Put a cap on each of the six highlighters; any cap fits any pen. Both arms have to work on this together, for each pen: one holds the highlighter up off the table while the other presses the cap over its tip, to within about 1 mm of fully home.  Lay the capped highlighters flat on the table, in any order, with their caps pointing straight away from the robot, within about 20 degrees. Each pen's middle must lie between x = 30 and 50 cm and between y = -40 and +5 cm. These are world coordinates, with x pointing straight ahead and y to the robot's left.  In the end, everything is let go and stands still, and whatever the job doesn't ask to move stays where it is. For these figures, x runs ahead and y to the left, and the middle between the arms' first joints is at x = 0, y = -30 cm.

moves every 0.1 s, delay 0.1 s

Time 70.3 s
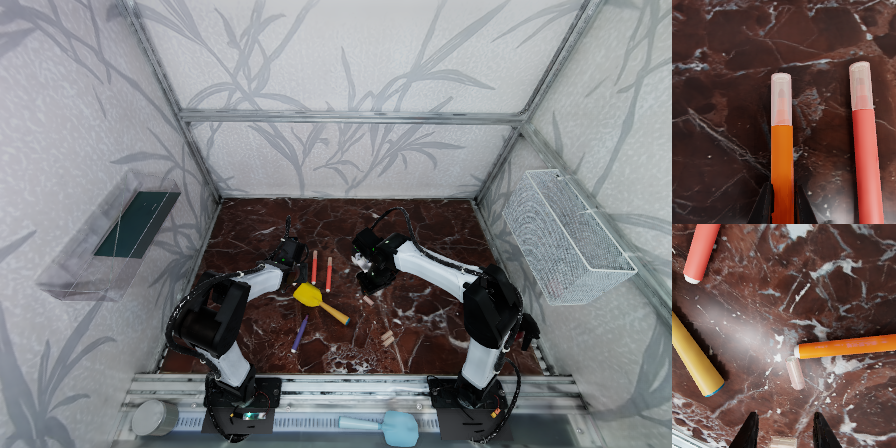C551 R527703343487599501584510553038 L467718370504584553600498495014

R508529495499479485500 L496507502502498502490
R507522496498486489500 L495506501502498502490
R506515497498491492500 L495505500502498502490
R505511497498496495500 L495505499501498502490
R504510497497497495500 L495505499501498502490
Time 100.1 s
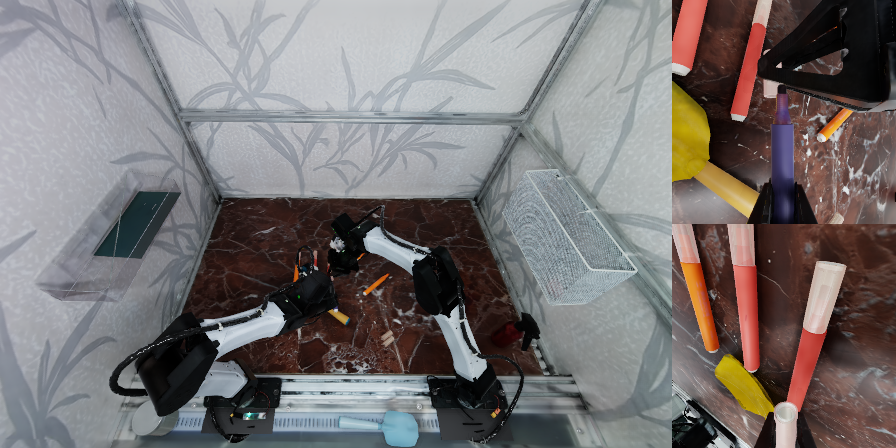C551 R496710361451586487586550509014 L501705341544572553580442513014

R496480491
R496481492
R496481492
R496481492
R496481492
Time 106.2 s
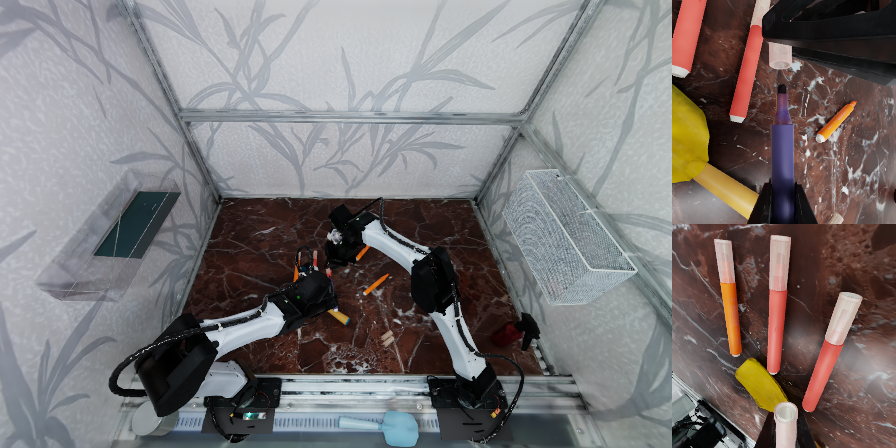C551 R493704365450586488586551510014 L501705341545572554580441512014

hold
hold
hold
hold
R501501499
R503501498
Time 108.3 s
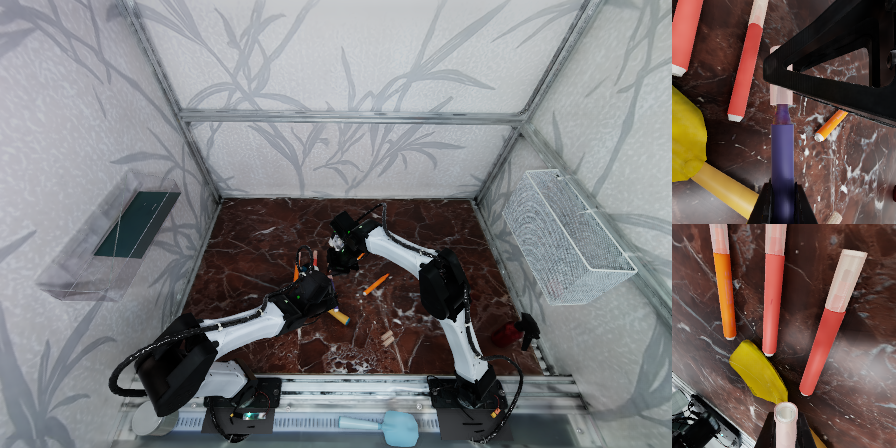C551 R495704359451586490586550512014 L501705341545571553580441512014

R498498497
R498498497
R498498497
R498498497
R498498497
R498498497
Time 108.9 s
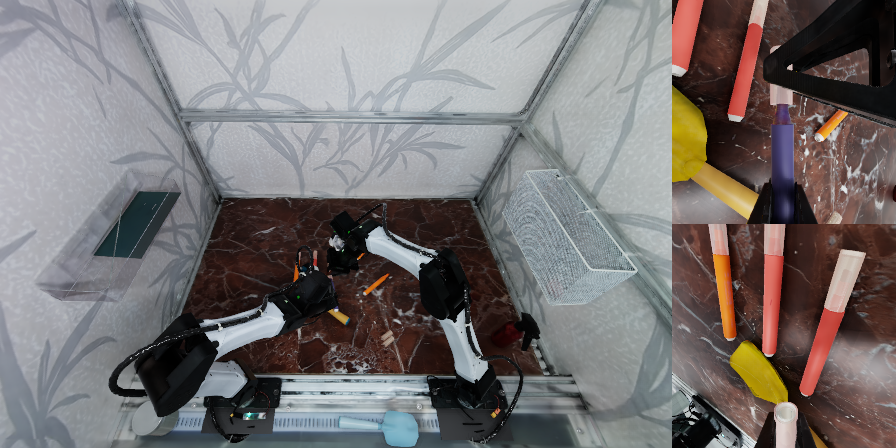C551 R495704359451586490586550511014 L501705341545571553580441512014

R498498497
R498498497
R498498497
R498498497
R498499497
R498499497
R498499497
R499499497
R499499498
R499499493
R500499489
R501500480495498500490 L497496506502497500490
R501501475492497499490 L496492512505495500490
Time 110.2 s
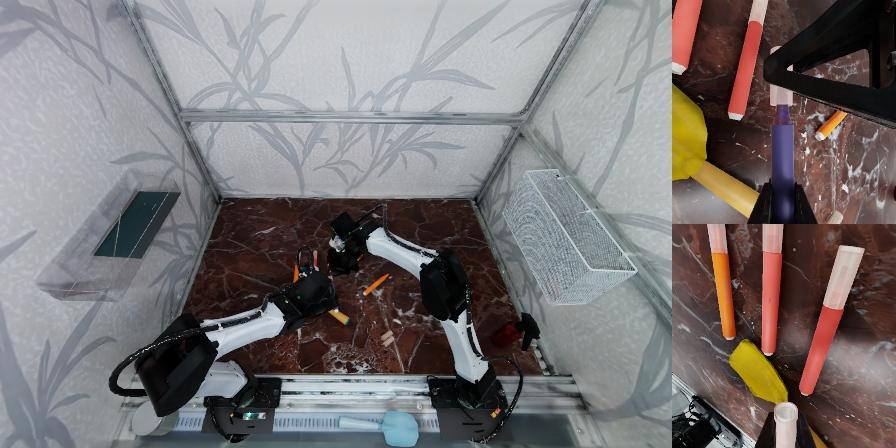C551 R495705358450586490586551511014 L501705340545572553580441512014

R500501474491497498490 L494490514506494500490
R501501469489496498490 L494488518507493499490
R501501467488496498490 L493485521509492499490
R502502468486497498490 L493483523510491499490
R503502468485498498490 L493482524511491499490
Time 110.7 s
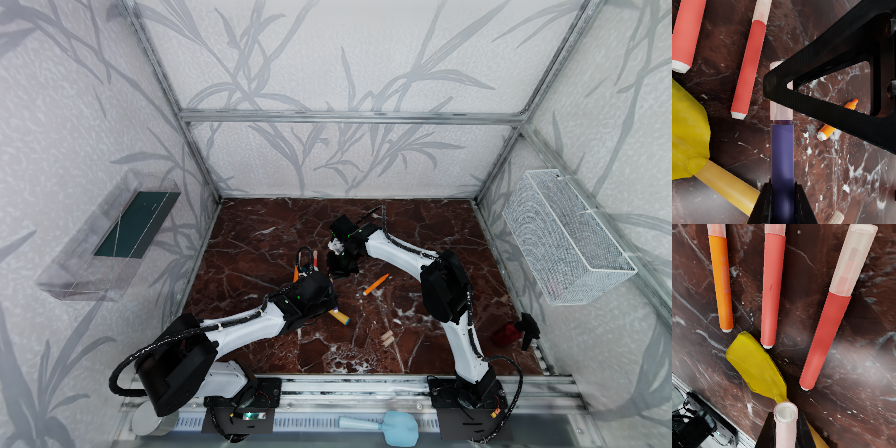C551 R495705356451587490586550513014 L501705340544572553580441513014

R503502465483498498490 L493480526512490499490
R503502462482497498490 L492479528513490499490
R504503459481497497490 L492478530513489499490
R504503458481497497490 L491477531514488499490
R504503458481497497490 L491477531514489499490
R504503458481497497490 L491477530514489499490
R504503458481497497490 L491477530514489499490
R504503458481497497490 L491477530514489499490
R504503458481497497490 L491477530514489499490
R504503458481497497490 L491477530514489499490
R504503458481497497490 L491477530514489499490
R504503458481497497490 L491477530514489499490
R504503460481497497490 L492477530514489499490
R504503460481497497490 L492477530514489499490
R503501469485498499490 L494482524511492499490
R502500478489500500490 L496487517508494499490
R501498491494501501490 L499493510504498499490
R499496503499503502490 L502499502500501500490
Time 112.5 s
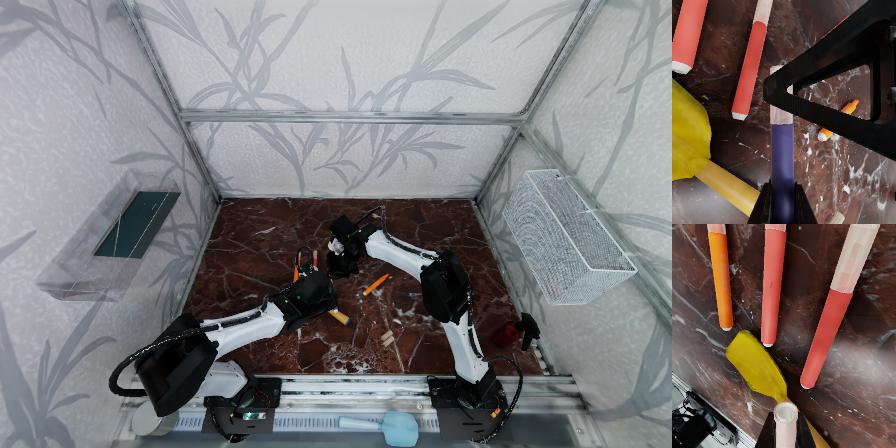C551 R495705355451587489586550513014 L500705341544572553580442513014

R499496502499502502525 L502498502
R500496500498502502525 L502498503
R500497500499501501520 L501498503
R505503506 L501496502
R505504506 L501497502
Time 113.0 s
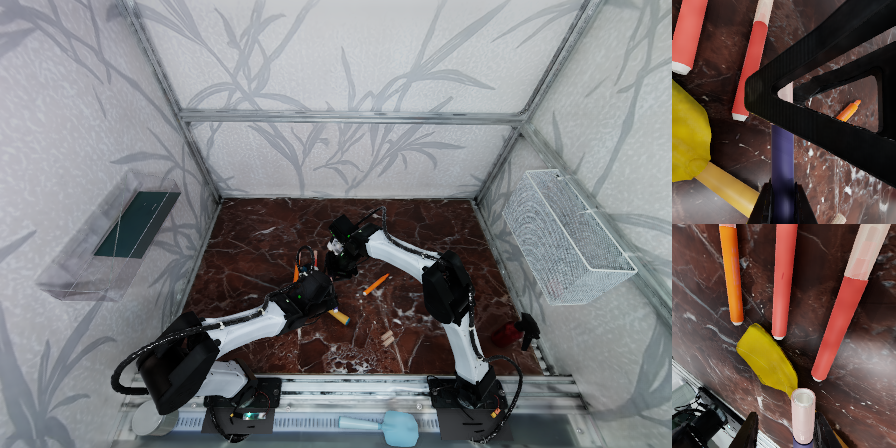C551 R494703354449585487585552510038 L501706341544573553581442513014

R505504507 L501497502
R505504506 L501497502
R510495512 L504498502501502502490
R515486519503500498500 L507501502500503506490
R524483515502505496500 L507504508499504510490
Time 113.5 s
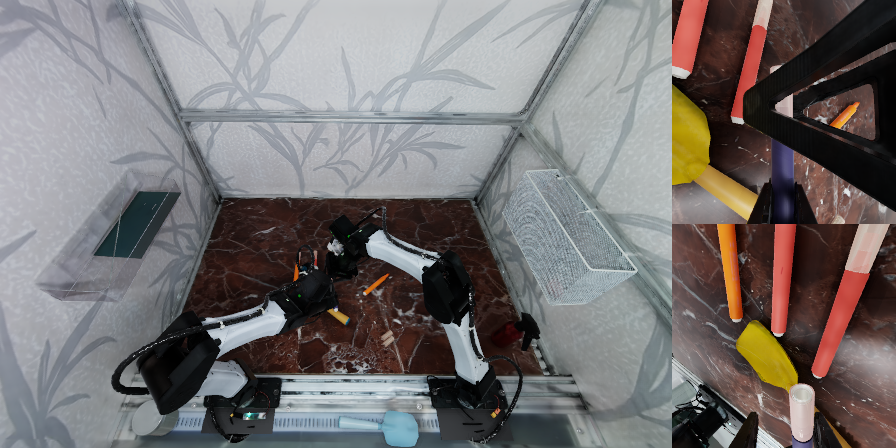C551 R494702353449585486585552510038 L501705342544572553581442513014

R532484511501511494500 L504509512498504515490
R540492498500515491481 L500516510496505518490
R546499490499518489481 L497517509496505519490
R540506494499517489490 L494512505497504516490
R539512498499518488500 L494510506498504516490
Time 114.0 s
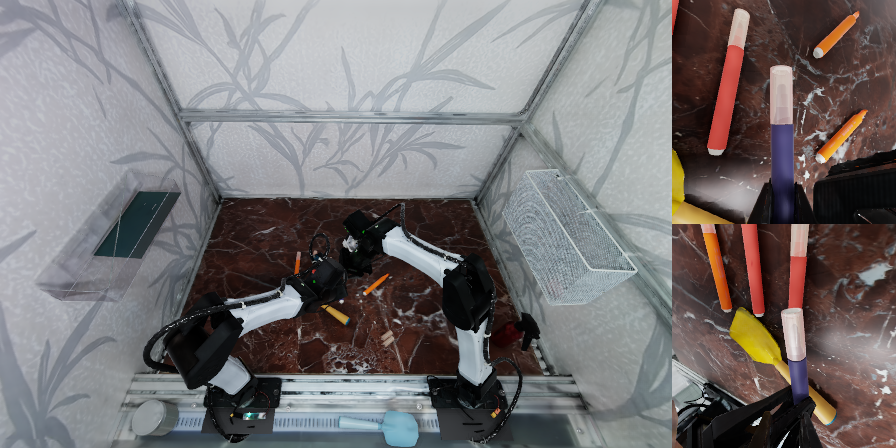C551 R506695351452587490588548499020 L506706349536578550588453509014

R541515497499520487500 L494510509498503516490
R539516498499518488500 L495510509498503515490
R541512500500519488500 L493511508497503516490
R543510501501520488500 L491512508497503517490
R540512501501518488500 L491511507497502515490
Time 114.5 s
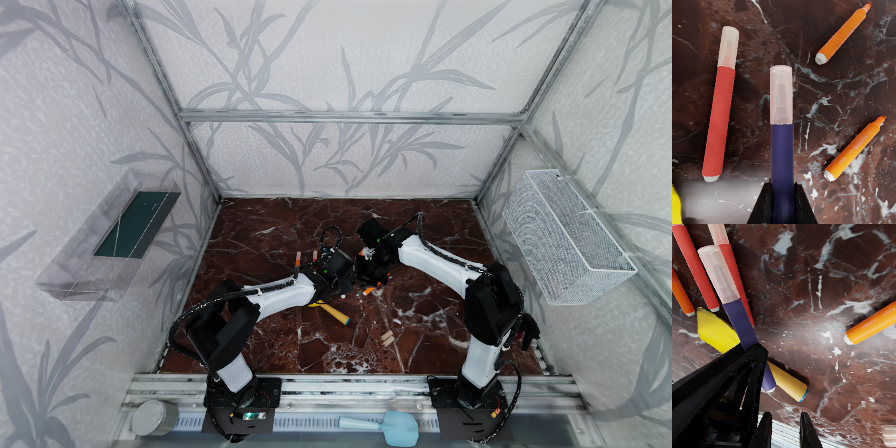C551 R518696345459591494590539480020 L508707354528583548594466504014

R542512499500519487500 L491512507497502516490
R544512498500520487500 L490513507497502517490
R541513497499518487500 L491512506497502516490
R543513493499519486500 L490514505497503517490
R544513490498520486500 L489516505496503518490
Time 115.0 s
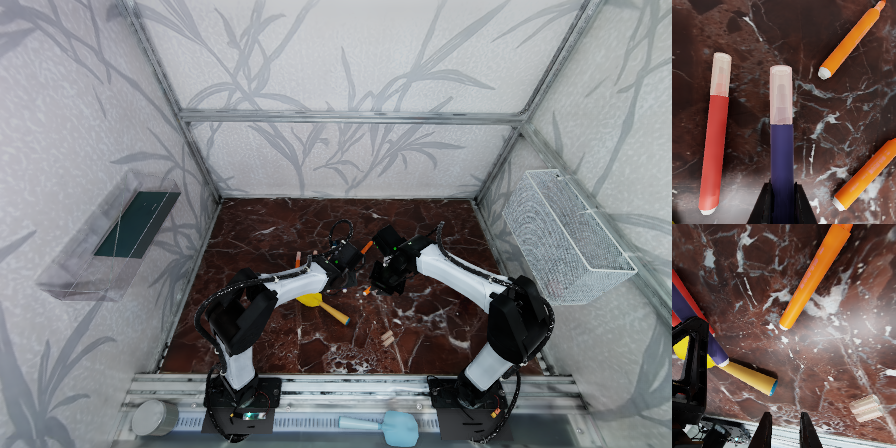C551 R531697341467594499587530462020 L509710360518587547598479501014

R542515490498518486500 L490515503497502516490
R536515483497519485500 L489516501497502516490
R530516475497521485500 L488517498497502516490
R525516479497518486500 L489513498497502513490
R516514476497517486500 L489514496497501510490
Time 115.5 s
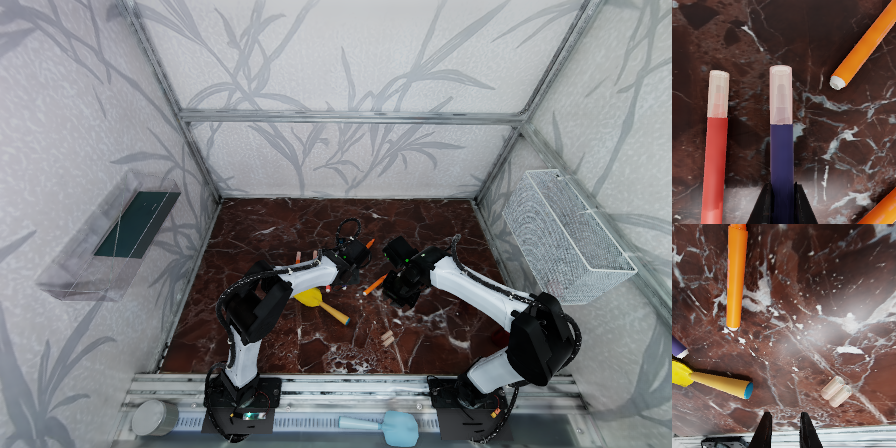C551 R541699332475597501581521445020 L509714364508589545600492499014

R509513478498518486500 L489513494498501508490
R506517471497519485500 L491514493498500507490
R507519470497521484500 L491515493498500506490
R508524476498522484500 L491514494498500506490
R509529480498523483500 L492513494499500505490
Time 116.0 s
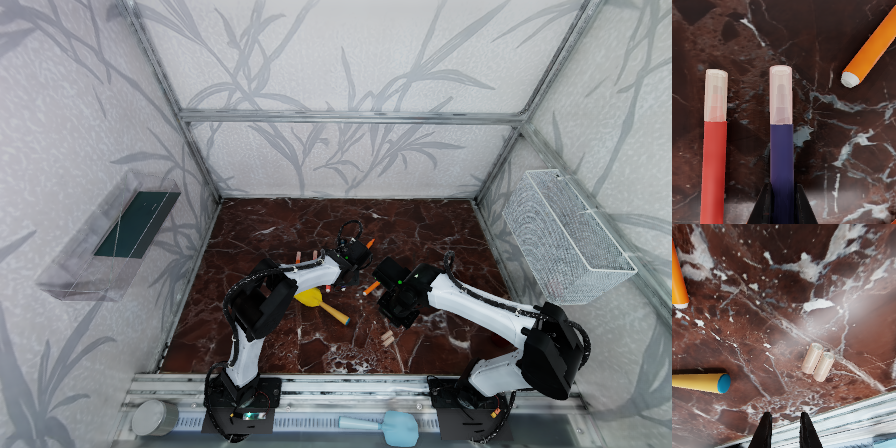C551 R538701319483599499573512432020 L509717364505590544600496497014

R512532491499520485500 L492513493499500505490
R512532501500517486500 L491514493499500505490
R512527508502512488500 L490514492498499505490
R511520509503507490500 L489515491497499506490
R511515508503504491500 L489514491497499506527
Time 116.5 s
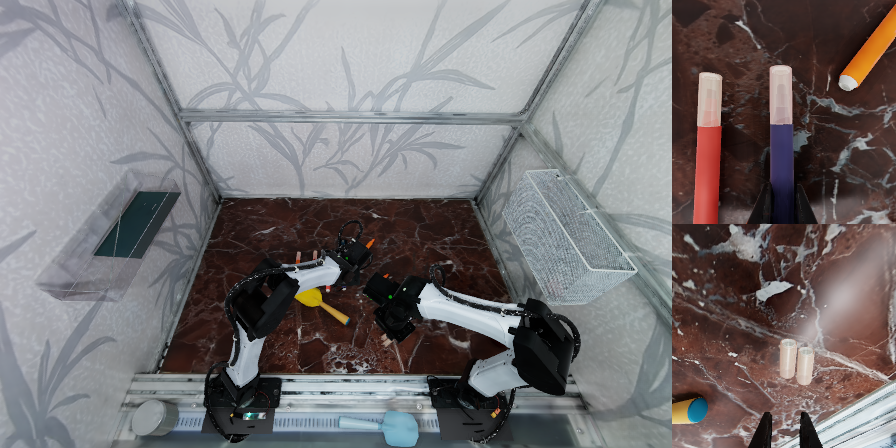C551 R538707314491600497560503420020 L509718365506589545600495497014

R512513507503503491500 L489513491498499506527
R513513506503503491500 L490511491498500505521
R513513506502502491500 L490511491498500505500
R512511505502501492500 L489507490498499505500
R508507504502501494500 L489503489497500506500
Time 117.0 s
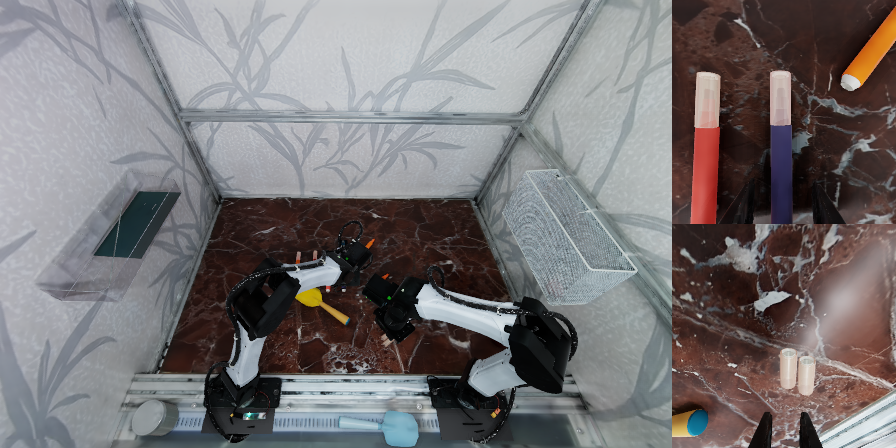C551 R539710314494600498558502419020 L509718365505589545600496497039

R505503503502501497500 L490493490498499505500
R503501502 L491484489498499504500
L492474490499499503500
L495463491
L489458498501504501500
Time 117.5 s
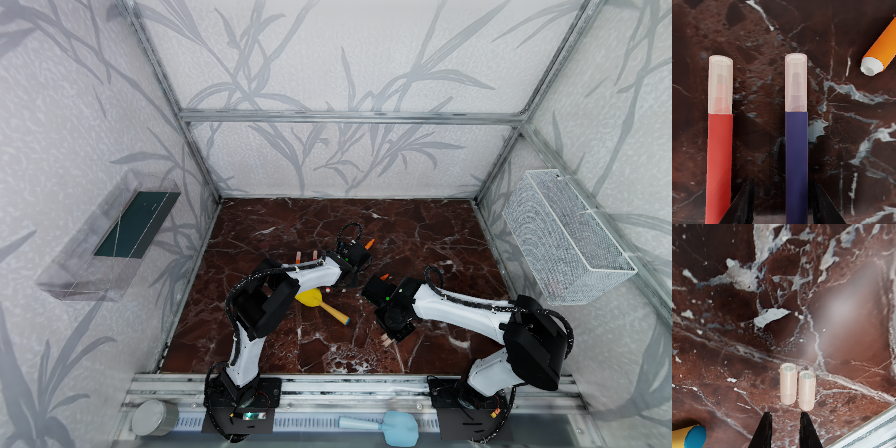C551 R541711316498600501558502418020 L507718363502591542600500497039

L481461503501507501500
L469472509500512502500
L461483514499514502500
L470492507498512502500
L478495511498515501500
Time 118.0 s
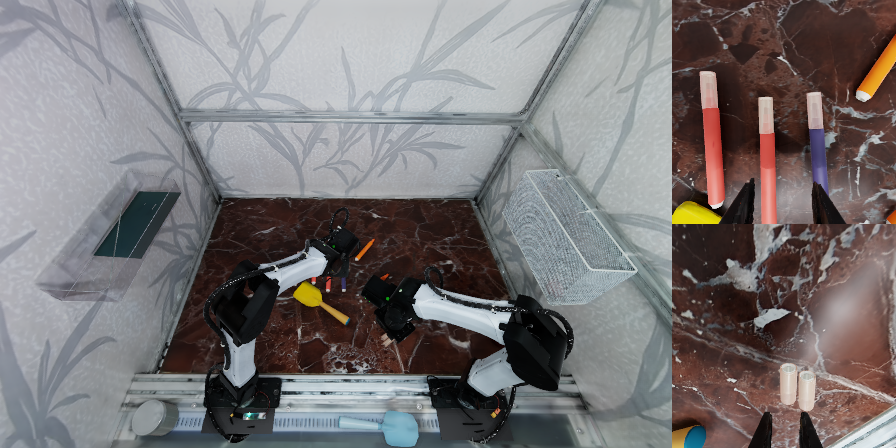C551 R541711316498600501558502418020 L498707368504590544600500490039

L485494519499518500500
L492493515499516499500
L510492518500515498500
L532493517500517498500
L542497515499518498500
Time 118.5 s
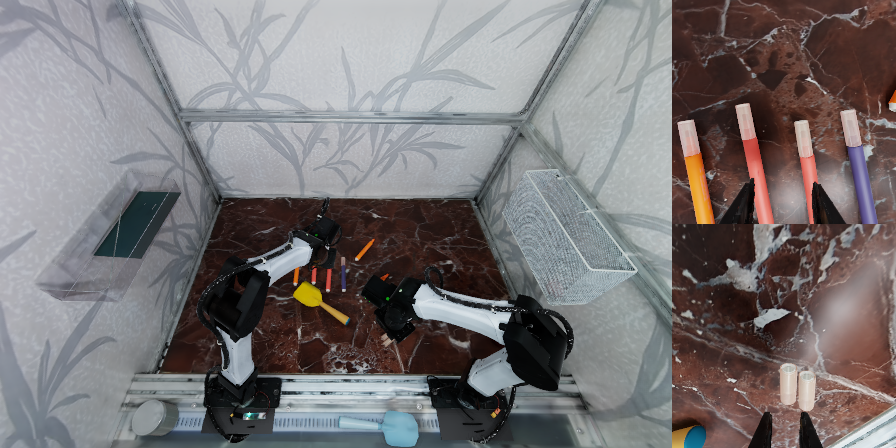C551 R541711316498600501558502418020 L492706377509590543597501476039

L544500510497518500500
L543502506496517501500
L538501503496515501500
L538503502496516501500
L535504501496515501500
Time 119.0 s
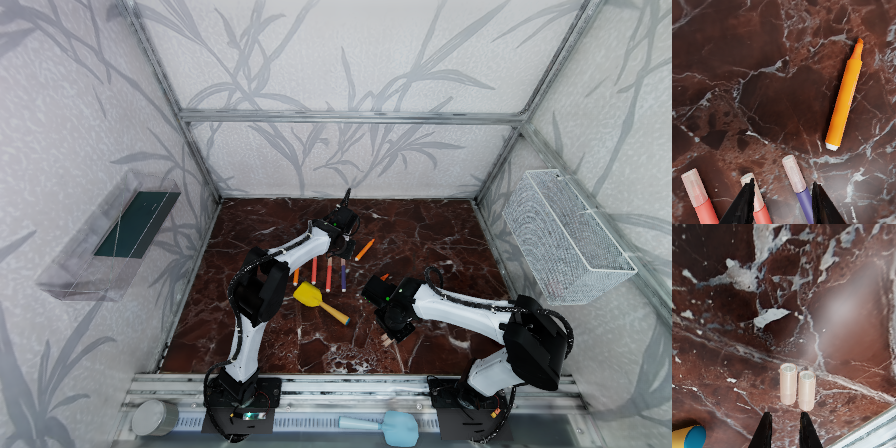C551 R541711316498600500558502418020 L509705385519589542591501458039

L531505501496513501500
L525509499496512501500
L520511497495511501500
L517511497496509500500
L515510497496508500500
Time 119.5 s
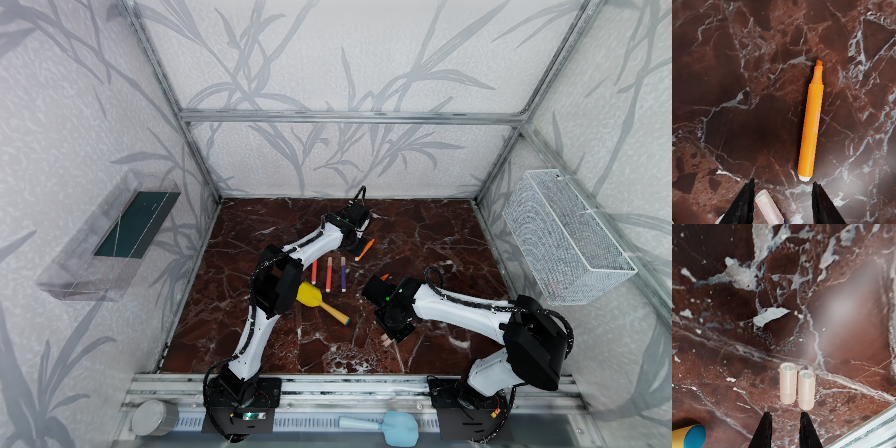C551 R541711316498600500558502418020 L519707389523589539584502446039

L513508495496507500500
L511504495497506500500
L509505494497505500500
L508507494497504500500
L508509495497504499500
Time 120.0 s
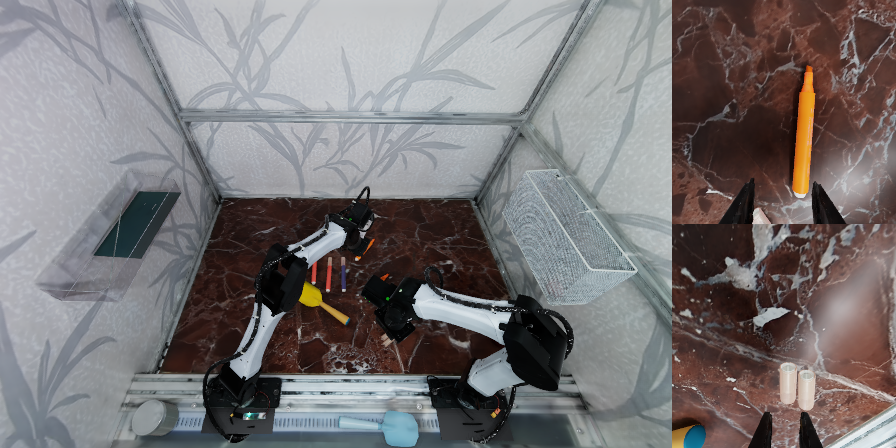C551 R541711316497600500558502418020 L522709391524590537581502442039

L508511495497504499500
L508508495497504499500
L507505496498503499500
L507501497498503498500
L507499497499502498500
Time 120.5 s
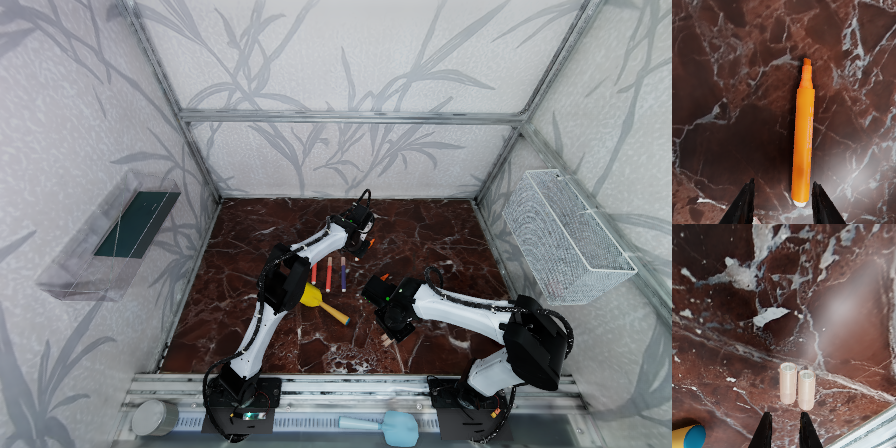C551 R541711316497600500558502418020 L522712390524591535580502440039

L507499497499502498500
L506500496498502498500
L506500497
L504500497
L502501497
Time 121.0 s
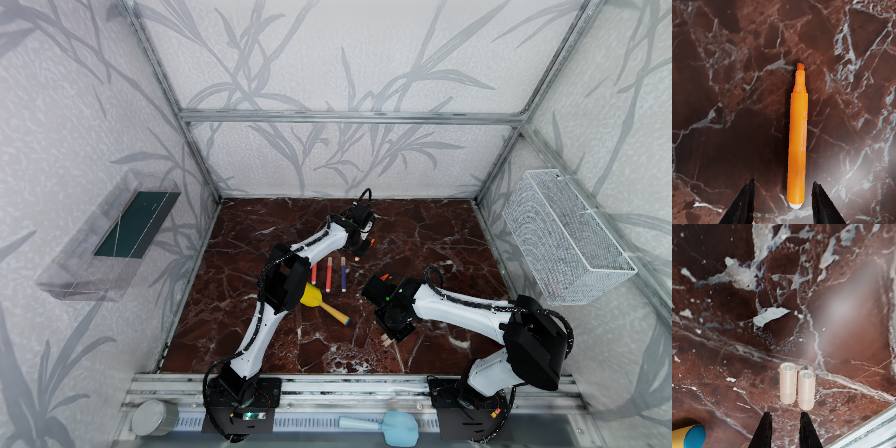C551 R541711316497600500558502418020 L524712390526590535579501439039

L500502497
L499502498
L499501498
L499501499
hold
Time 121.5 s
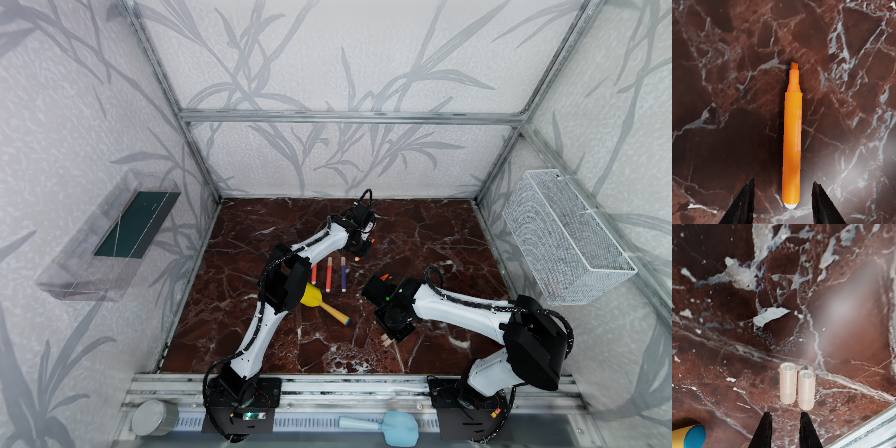C551 R541711316497600500558502418020 L524712390527590533579500438039

hold
hold
R500504501 L503502501501501500500
R499507501 L506504501501502500500
R499509501 L509505501
R499509501 L509505502501503500500
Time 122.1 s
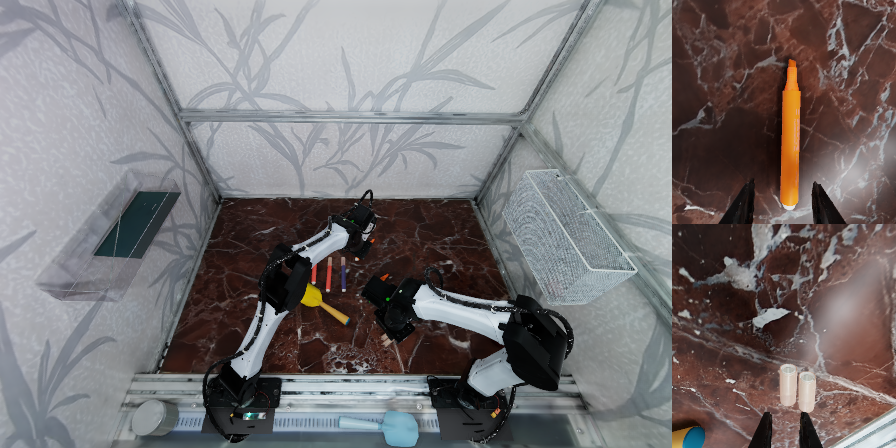C551 R541712316497600500558502418020 L525714389526591532578500437039

R499510501 L507505503
R499508501 L504504504
R499508501 L503504504
R499508501 L503504504
R500507500 L503502504
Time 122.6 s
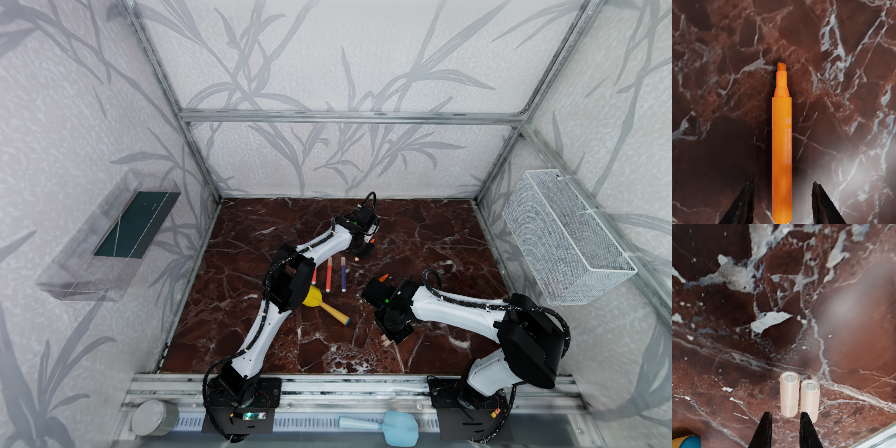C551 R540714316497600501558502418020 L527716389526591532577500436039

R500505500 L503500504
R500503500 L503498504
R500503500 L502498503
R500503500 L502498503
R500503500 L502498503
R501502500 L501498502
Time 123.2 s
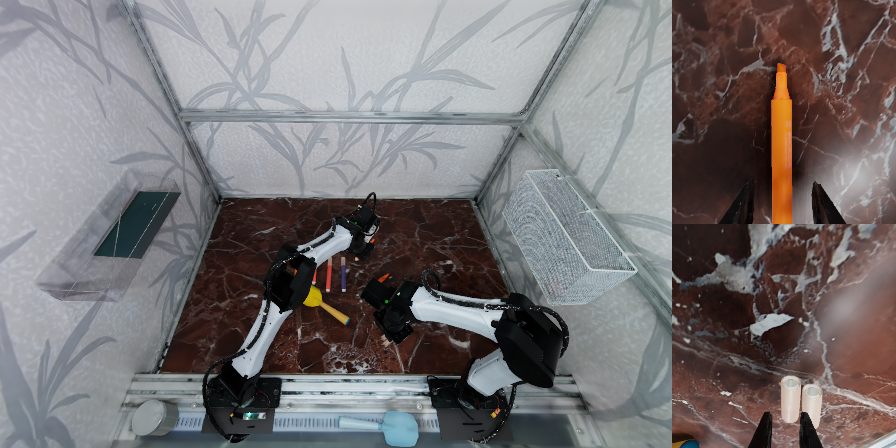C551 R540715316497600501558502418020 L527717390526591532577500436039

L501499502
hold
hold
hold
hold
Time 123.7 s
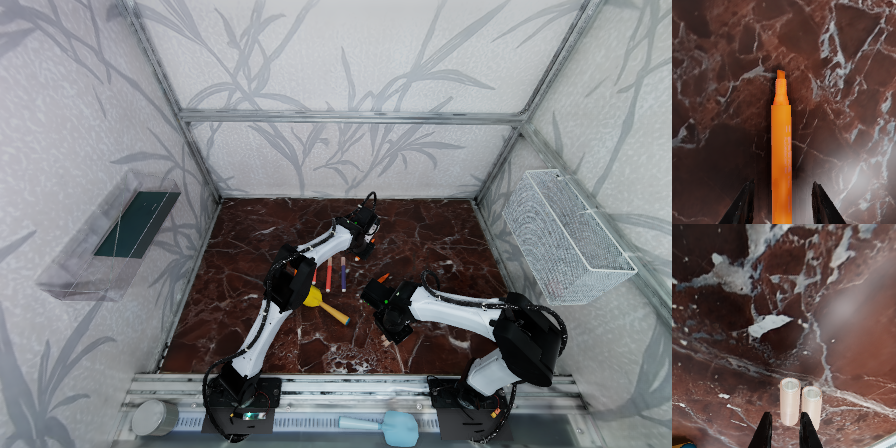C551 R540716316497600500558502418020 L528716391527590533576500436039

R500504500 L500504500
R500508500 L500508502
R500511500 L501511502
R499511501 L501514502
R500510500 L501514502
R500509500 L501511502
R498506502 L501509502
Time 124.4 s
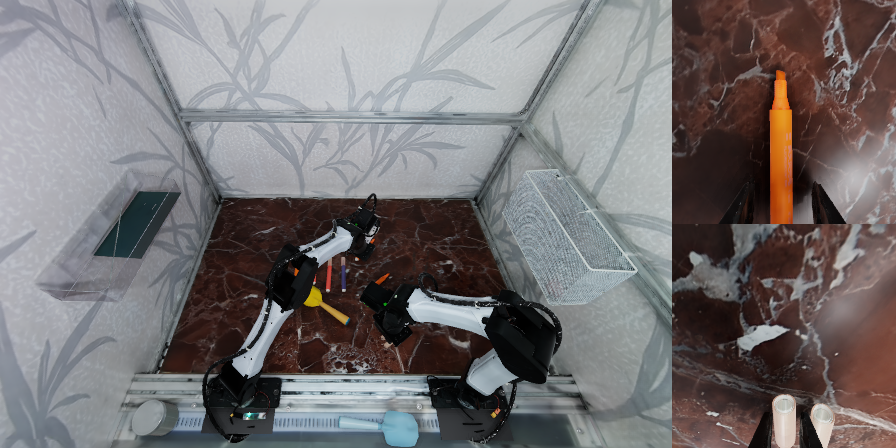C551 R541720315498600500558501418020 L528719391527590533576500435039

R498505502 L501507502
R498505501 L501508502
R500507500 L501509502
R500507500 L500509501499500500478
R500508500 L500510500499500501478
